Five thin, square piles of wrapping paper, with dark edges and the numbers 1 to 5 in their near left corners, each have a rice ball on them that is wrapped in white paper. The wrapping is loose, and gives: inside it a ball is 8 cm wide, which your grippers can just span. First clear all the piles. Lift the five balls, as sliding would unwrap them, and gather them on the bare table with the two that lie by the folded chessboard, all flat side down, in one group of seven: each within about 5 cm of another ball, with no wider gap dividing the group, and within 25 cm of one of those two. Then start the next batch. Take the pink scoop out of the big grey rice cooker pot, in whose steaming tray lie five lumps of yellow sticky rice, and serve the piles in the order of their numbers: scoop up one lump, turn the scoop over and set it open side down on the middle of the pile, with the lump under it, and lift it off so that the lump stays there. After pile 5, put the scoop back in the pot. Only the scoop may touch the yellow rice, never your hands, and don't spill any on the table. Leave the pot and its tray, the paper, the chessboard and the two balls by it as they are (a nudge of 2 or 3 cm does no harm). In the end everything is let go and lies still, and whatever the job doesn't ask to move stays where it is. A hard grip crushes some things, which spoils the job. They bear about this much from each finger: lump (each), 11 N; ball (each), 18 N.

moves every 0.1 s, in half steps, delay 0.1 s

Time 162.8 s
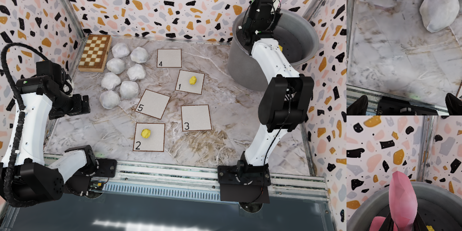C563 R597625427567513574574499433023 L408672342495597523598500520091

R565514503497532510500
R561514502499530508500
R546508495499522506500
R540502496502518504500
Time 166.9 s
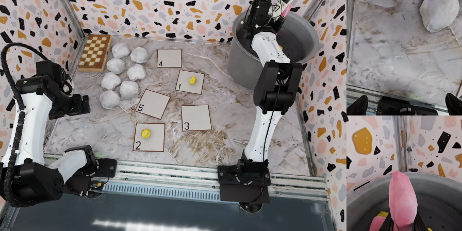C563 R612642434582520554554505416023 L408672342495597523598500520091

R450526537498494500490
R452524539498496502490
R452524541498496504490
R465516532503496508490
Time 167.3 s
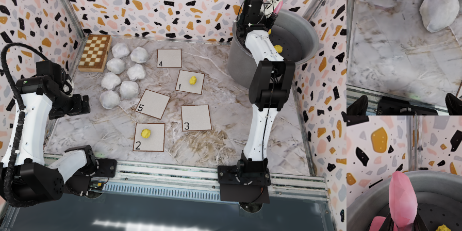C563 R605641440580519557557506418023 L408672342495597523598500520091

R469512527509494513490
R472514521512492517490
R474516521514492519490
R478522518514490519490
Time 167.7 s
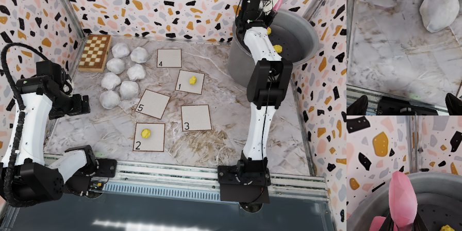C563 R605640441581519555554511417023 L408672342495597523598500520091

R480522516516490520490
R482524516516488520490
R485524514516488520490
R487524509516486522490
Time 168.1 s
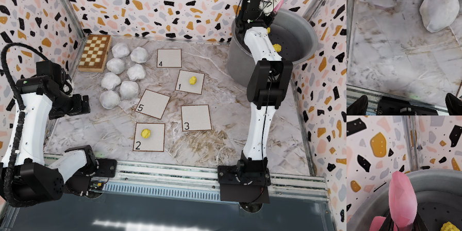C563 R605640441581520555552518417023 L408672342495597523598500520091

R489522507516486522490
R488516503519486524490
R488508503521486526490
R486504503523484526490
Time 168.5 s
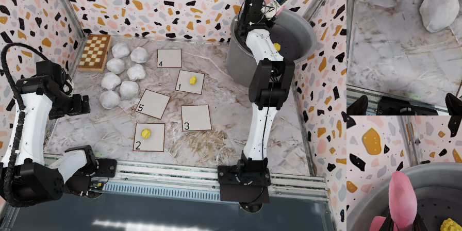C563 R607644440580523556550527418023 L408672342495597523598500520091

R486498505525484528490
R486494503529484529490
R486490503534484533490
R488488499538484534490
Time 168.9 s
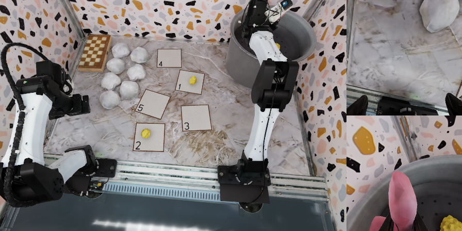C563 R609647438577526558548537420023 L408672342495597523598500520091

R490486499542486536490
R494482497546486537490
R497476492550486539490
R501468488553486543490
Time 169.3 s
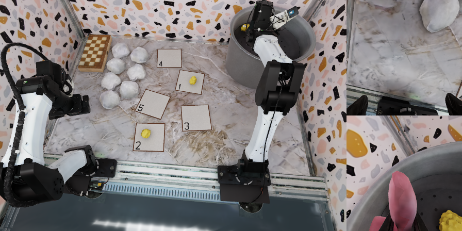C563 R612650436573529562542553426023 L408672342495597523598500520091

R503462486555486545490
R508452481553488545490
R510454479545488542490
R514464478533492531490
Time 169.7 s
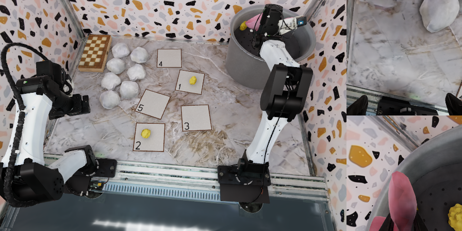C563 R613647433564528571531576442023 L408672342495597523598500520091

R523462473527496523490
R527460467522498520490
R519468474516496514490
R510478481509496509490
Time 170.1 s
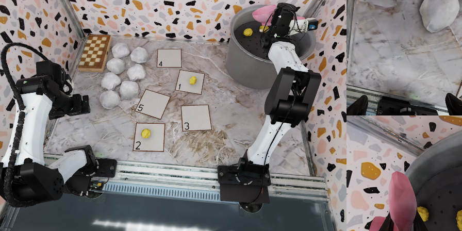C563 R618641430561525575521586454023 L408672342495597523598500520091

R499490490504496504490
R491502495
R491504495
R491504495
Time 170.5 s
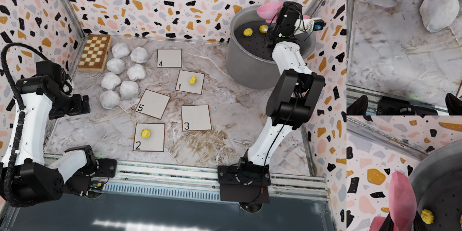C563 R620638428561524575519588457023 L408672342495597523598500520091

R493500495
R496492496
R498490496
R498494498
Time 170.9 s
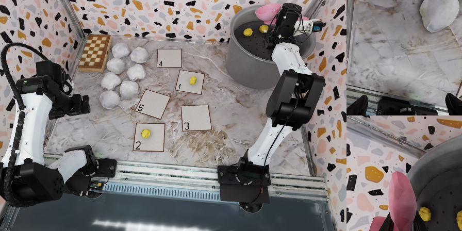C563 R619639428560525576519588456023 L408672342495597523598500520091

hold
R500504502
R502506502
R502504502
R502504502
R500504502
hold
R500504502
R500504502
R500504502
R497492510497492490490
R492482517496484478490
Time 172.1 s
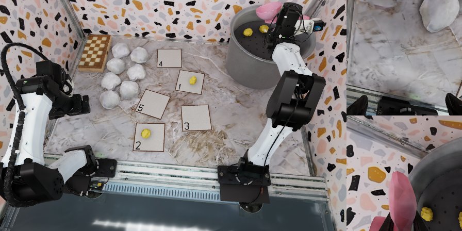C563 R619638428560524577520588457023 L408672342495597523598500520091

R487474528497474466490
R483468534496468458490
R484472536495466454490
R486478536493466452490
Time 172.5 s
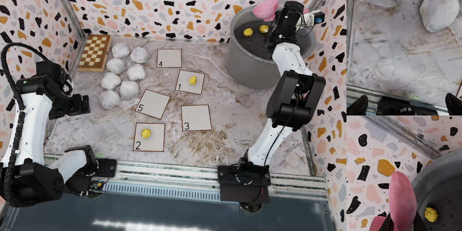C563 R616633431553517583537584459023 L408672342495597523598500520091

R486486536493466450490
R484492538493466450490
R480496540493464450490
R478494538495464448490
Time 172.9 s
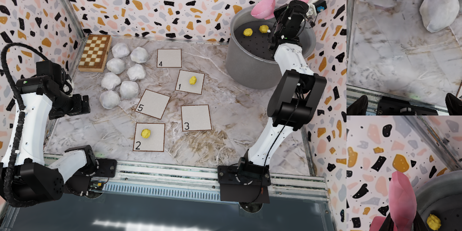C563 R614629435543508590561572465023 L408672342495597523598500520091

R476490537497464448490
R475482535499464448490
R475478535501464448490
R473476533503464447490
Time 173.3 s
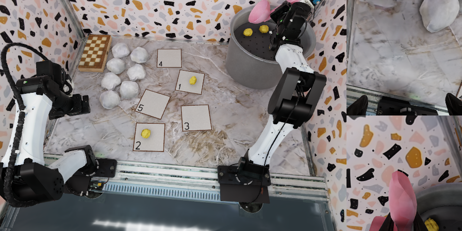C563 R610628439528503596580554475023 L408672342495597523598500520091

R473480529503464447490
R471486527503464447490
R471490527503464447490
R470494525503464449490
